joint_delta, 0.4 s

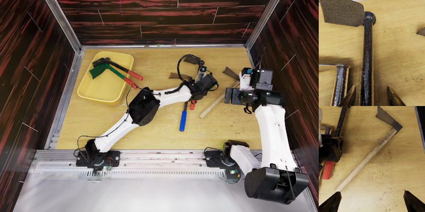R joints -10 51 50 -54 -3 -4, 236 -333 181, 57 -4 -82, -8 -100 0, 89. L joints -60 153 130 -24 -34 -31, 409 -207 38, 77 -21 -61, -26 -96 0, 45. Camera -169 -1 829, 48 2 -88, 0 -100 -2

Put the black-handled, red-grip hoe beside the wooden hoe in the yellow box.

L504514492510511504501
